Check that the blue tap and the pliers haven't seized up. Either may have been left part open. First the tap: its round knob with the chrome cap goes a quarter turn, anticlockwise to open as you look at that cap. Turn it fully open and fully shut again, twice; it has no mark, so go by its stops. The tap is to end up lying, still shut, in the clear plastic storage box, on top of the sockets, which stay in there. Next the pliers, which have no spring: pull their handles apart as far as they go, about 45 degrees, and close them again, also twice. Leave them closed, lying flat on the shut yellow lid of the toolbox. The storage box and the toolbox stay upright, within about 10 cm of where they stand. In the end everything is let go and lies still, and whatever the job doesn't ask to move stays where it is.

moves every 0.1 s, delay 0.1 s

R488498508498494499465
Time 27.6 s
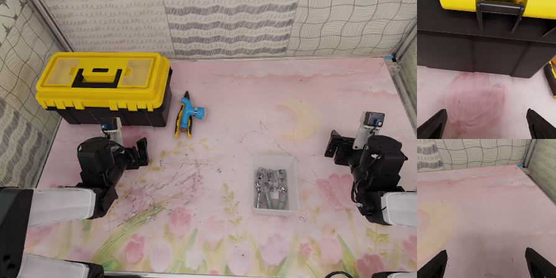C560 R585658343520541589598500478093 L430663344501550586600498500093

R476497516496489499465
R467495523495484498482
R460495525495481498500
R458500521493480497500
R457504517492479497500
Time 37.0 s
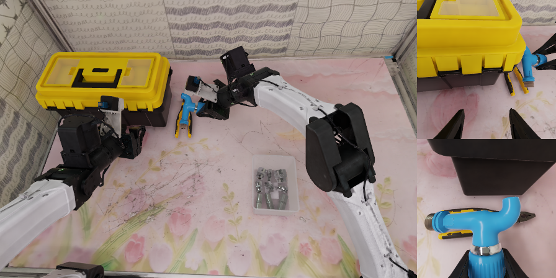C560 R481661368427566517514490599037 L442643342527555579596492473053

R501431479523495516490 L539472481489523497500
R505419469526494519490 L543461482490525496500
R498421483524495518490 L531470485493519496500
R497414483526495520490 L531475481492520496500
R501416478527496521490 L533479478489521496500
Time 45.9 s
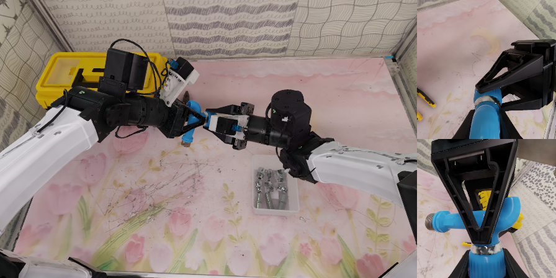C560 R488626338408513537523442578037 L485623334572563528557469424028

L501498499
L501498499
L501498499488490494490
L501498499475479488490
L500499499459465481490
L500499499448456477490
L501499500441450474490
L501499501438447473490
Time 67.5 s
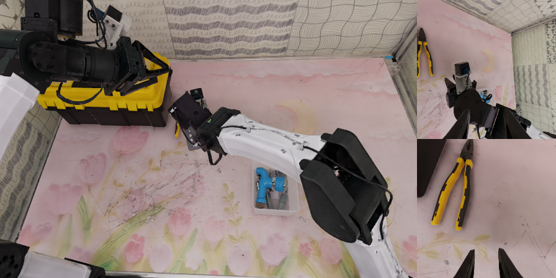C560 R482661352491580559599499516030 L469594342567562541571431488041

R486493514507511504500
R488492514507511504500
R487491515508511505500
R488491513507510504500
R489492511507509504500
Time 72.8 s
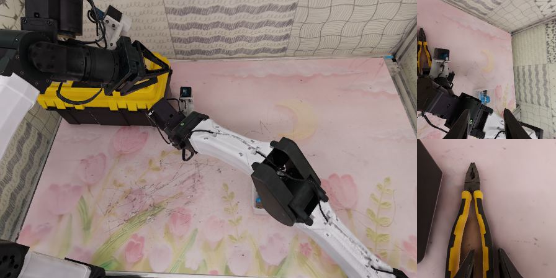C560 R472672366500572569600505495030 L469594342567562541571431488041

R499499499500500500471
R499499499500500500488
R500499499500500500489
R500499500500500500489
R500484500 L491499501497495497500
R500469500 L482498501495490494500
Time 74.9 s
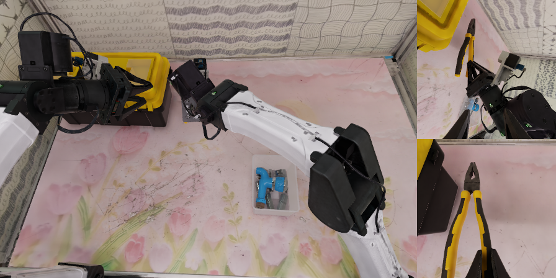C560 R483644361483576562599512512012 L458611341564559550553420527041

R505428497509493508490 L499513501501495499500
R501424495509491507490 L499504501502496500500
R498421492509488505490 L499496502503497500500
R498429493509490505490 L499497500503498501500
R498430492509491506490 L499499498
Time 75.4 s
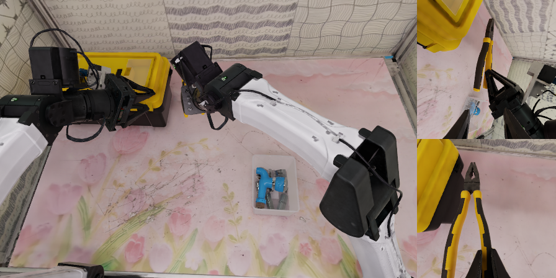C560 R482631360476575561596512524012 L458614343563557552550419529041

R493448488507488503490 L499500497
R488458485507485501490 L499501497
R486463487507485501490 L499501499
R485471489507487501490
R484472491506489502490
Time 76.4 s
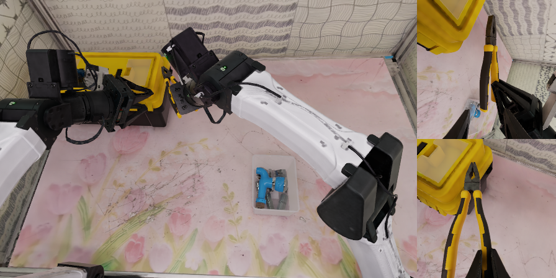C560 R477626354468577556590505544012 L457614342561557555551419529041

R486484498505495503490
R488481499505496504490
R491479500505497505490
R493479501504498506490
R494479502504499506490
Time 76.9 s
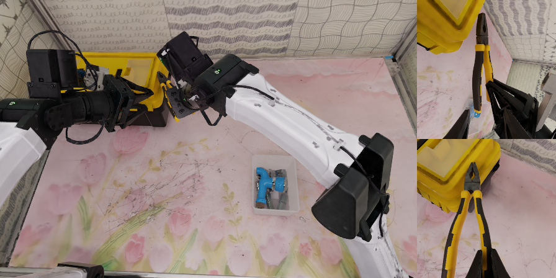C560 R475627353468577555588503547012 L457614342561557555551419529040

R494479502504499506490
R494479502505499505490
R495482502504500505490
R495483502504500504490
R495484502504500504490
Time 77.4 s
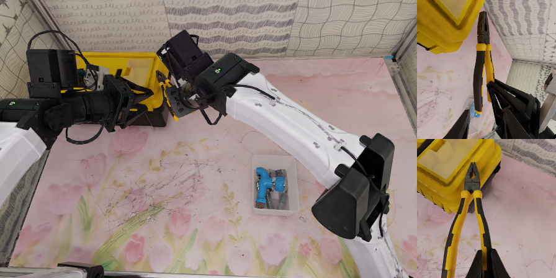C560 R475626353467576555588504548012 L457614342561557554551419529040

R496486502503500504490
R499493500
R503497499
R503497499
R503498499
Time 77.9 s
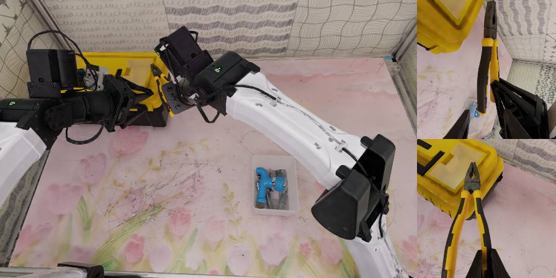C560 R473623354464573557587505548012 L457614342561557554551419529040

R503498499
R503498498
R503498499
R503498499
R503500499
R502501499
R502502499
R502503499
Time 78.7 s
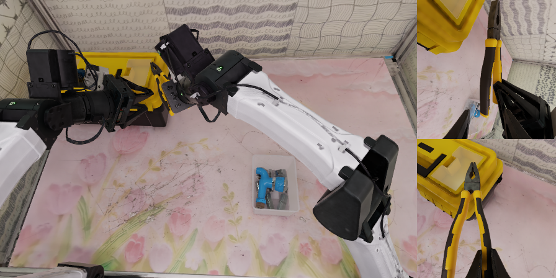C560 R473621354463573558587506548012 L457614342561557554551419529040

R502503500
R501502500
R500502500
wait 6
L505505504
L510510508501501501500
L513514512
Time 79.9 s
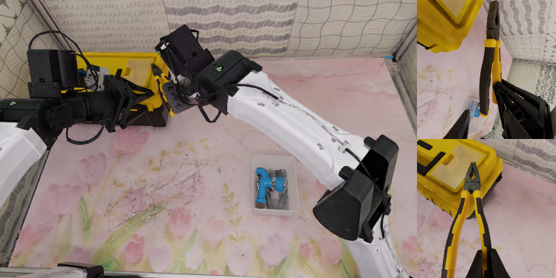C560 R473622354464573557587505548012 L459614341562557553551419528040

L511516517
L507516519502498501500
L504514519502497501500
L503510517502497501500
L503508516502497501500
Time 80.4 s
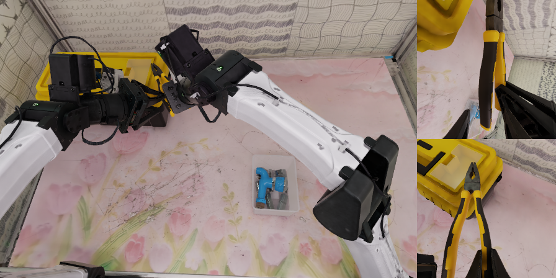C560 R473622354464573557587505548012 L463619344563557552552419526040

L503509515501497501500
L503510515500496501500
L502512514500496501500
L501510513500496501500
L499508511500497501500
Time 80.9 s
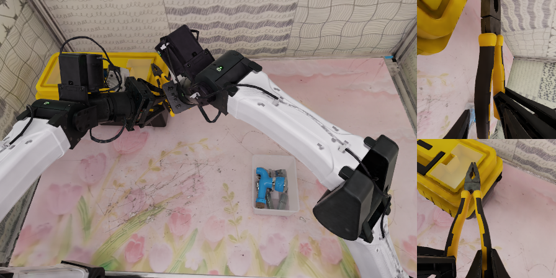C560 R473622354464574557587505548012 L465620346563557553552418525040

L498507510500497501500
L498506509500497501500
L497505509500497501500
L497506509
L498505507
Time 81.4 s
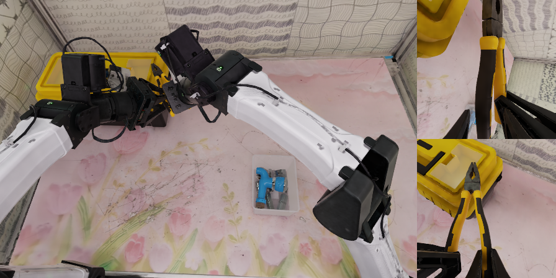C560 R473622354464574557587505548012 L465622347562557554552419526040

L498502505
L499499503
hold
hold
hold
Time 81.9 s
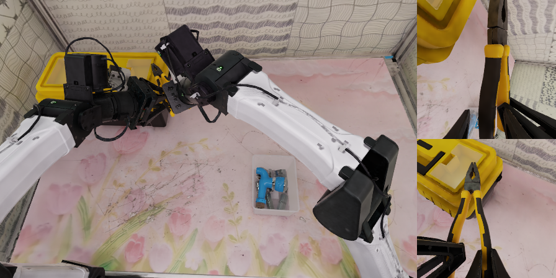C560 R473622354464574557587505548012 L465622349561557555552419527040

L500499500500500500460
L500499500500500500460
L500499500500500500482
L500499500500500500483
L500499500500500500483
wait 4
R501500501501496499490 L497499498500502499490
R501500502501492499490 L494499497500504499490
R502499504501485498490 L492499493501507498490
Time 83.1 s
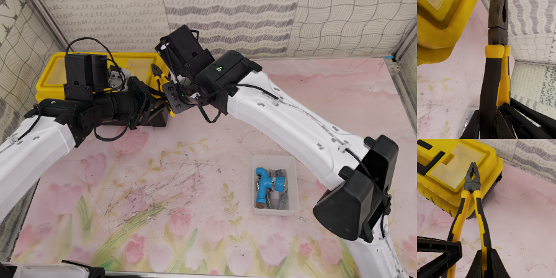C560 R473622354463574557587506549012 L465623348561558554553419527018

R503497504502478498490 L490497490501511497490
R507496505503474497490 L491496487502513497490
R509496504503472497490 L493495485502514497490
R512496503503473498490 L497495484503514497490
R513496502503475498490 L500496484502514498490
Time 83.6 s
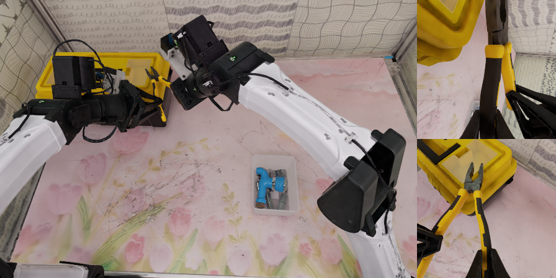C560 R475622356450574545571505570012 L460623346567556548554418521018

R513496500503479498490 L502496485502513498490
R510496498502485498490 L503496487501510498490
R509496497502487499490 L504496488501509498490
R510496498502488499490 L504495488501508498490
R512496499503487498490 L504495487502509498490
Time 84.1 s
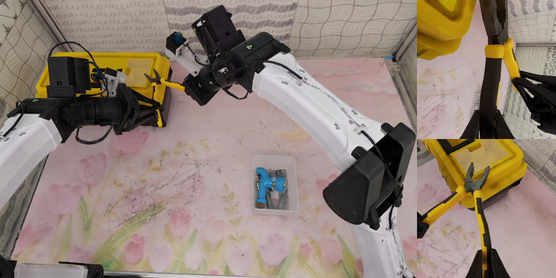C560 R478623357443573537558504581012 L460623343571556543555418515018

R512496499503487498490 L504495487501509498490
R510496499502490498490 L504495489501507498490
R507496498502493499490 L503495491501506498490
R505495499502495499490 L502495493501504498490
R504496499502496499490 L502495493501503498490
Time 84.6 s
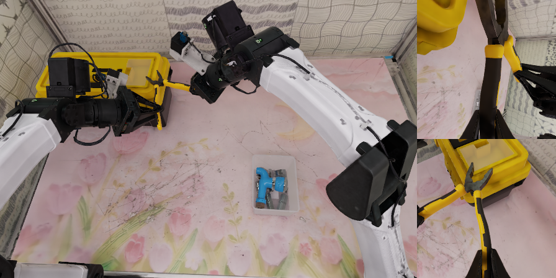C560 R480622357440573533552504586012 L461623341573555540555418512018

R503496499502497499490 L501495494500503498490
R503496499502497499490 L502495494500503498490
R503496499502497499490 L502495495500503498490
R503496500502498499490 L502495496501502498490
R503496501 L502495497
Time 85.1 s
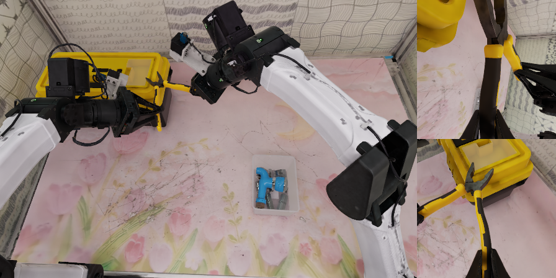C560 R480623356440574531550504587012 L461623340574555538555418512018

R502496501 L501496498
R502497501 L501496498
R502497502 L501496498
R502498502 L501497498
R502498502 L501497498
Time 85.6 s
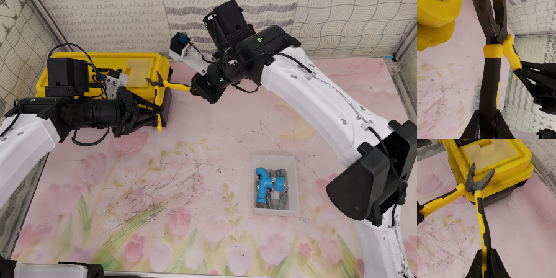C560 R480622356440573532549502587012 L461623340575554538555417511018

R502500502
R502501502
R502502502
R501502502
R501502501
R501502501
R501502501
R501502501
R499502500499502500490 L500501501499499499490
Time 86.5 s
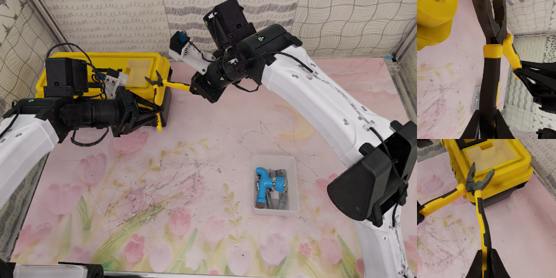C560 R480621356440573532548502588012 L461622340575554538555417510018

R497502499499504500490 L501501503
R491502498498511500490 L499500508498495499490
R485502498498518501490 L498499512498492499490
R481502497497524501490 L498500516497488500490
R480504498497527502490 L499500519497486501490
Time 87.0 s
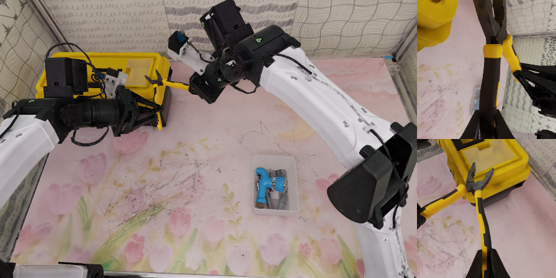C560 R479620355444574537555501583012 L461622341575553540553416512018

R481505499497529503490 L501501521497484502490
R483505499498529504490 L503501521498484503490
R485505498498530504490 L507502521499483504490
R487505498498530505490 L509502520499484504490
R490505498499528505490 L510502517500485504490
